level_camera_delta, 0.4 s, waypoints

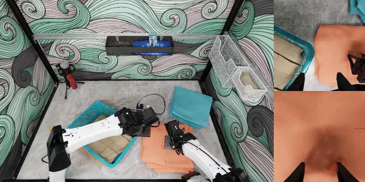R 197 845 341, 7 93 36, 99 -2 -15, 56. L 22 718 360, 19 91 38, 98 -15 -13, 56. Camera 890, 0 76 65, 100 0 0

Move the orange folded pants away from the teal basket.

R538494481496494503500 L513506495502498504501
